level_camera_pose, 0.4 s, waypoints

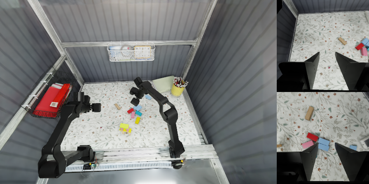R -27 764 537, -32 93 17, 47 0 88, 46. L -363 682 412, 0 82 57, 100 0 0, 44. Camera 892, -1 78 63, 100 2 0
R493691384468593517547500588046 L409671353500582557600500500044

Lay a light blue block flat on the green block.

R523709412471593523561499579046 L409671353499582557600500500045
